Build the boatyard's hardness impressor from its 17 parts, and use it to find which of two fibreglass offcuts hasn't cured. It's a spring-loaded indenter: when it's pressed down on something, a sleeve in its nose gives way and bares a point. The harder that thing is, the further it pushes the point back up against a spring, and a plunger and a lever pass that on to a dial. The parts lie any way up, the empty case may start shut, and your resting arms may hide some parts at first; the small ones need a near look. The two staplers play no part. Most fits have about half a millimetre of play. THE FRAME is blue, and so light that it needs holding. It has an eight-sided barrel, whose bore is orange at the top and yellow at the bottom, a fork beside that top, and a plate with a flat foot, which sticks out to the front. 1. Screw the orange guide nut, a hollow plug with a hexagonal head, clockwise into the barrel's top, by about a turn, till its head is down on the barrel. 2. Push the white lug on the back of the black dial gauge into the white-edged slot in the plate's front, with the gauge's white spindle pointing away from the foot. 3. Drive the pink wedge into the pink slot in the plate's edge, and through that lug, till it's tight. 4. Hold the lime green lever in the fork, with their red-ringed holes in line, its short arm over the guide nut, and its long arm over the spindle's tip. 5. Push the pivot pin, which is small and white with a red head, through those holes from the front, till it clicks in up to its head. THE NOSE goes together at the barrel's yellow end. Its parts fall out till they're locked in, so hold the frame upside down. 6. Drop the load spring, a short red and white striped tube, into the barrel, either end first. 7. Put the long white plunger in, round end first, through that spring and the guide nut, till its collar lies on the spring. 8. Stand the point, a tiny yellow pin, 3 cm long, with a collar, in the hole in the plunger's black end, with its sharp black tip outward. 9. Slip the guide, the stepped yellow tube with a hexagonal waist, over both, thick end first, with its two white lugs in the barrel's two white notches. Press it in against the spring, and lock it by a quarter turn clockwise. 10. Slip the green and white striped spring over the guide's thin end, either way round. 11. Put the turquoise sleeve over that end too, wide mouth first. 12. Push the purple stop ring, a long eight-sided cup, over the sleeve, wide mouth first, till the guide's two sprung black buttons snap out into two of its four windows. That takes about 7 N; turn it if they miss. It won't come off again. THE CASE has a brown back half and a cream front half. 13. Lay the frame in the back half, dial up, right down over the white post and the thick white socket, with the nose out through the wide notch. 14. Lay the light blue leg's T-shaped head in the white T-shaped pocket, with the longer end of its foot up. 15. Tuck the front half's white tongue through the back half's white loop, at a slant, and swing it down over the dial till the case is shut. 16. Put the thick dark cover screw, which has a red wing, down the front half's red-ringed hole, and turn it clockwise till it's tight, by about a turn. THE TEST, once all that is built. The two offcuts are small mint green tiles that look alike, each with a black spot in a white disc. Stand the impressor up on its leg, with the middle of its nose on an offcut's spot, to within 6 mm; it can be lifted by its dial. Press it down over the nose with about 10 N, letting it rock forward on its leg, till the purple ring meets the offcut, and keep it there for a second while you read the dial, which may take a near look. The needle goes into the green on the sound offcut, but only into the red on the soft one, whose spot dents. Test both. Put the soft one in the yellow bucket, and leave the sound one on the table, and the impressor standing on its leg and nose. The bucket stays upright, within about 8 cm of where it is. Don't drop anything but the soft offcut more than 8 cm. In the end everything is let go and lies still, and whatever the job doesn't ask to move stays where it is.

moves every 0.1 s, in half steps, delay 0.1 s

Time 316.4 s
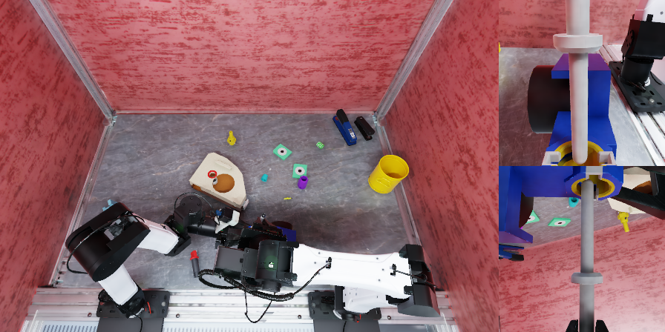C560 R511679312498559581403478514008 L506704311598513486487492401036

R494508500
R496504501
R496500501
hold
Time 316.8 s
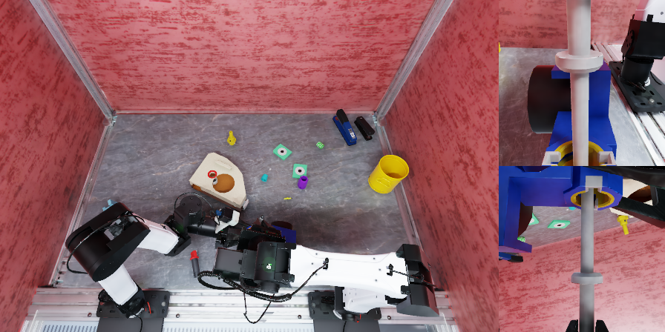C560 R510680311498559581403479513008 L506704311598513486487492401036

hold
hold
R498502501500502500493
R498506501499500498493
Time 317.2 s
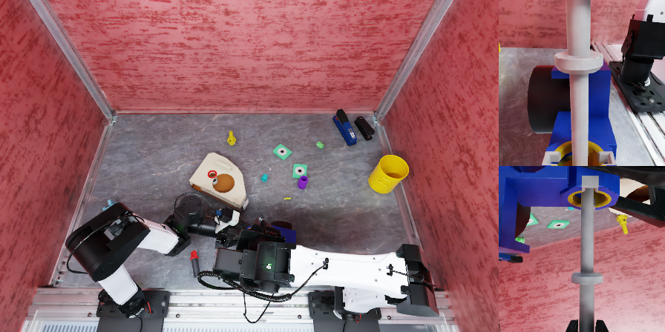C560 R510680311498559581403478514008 L506704311598513486487492401036

R498508501
R498506501
R497506503499502498493
R497508505
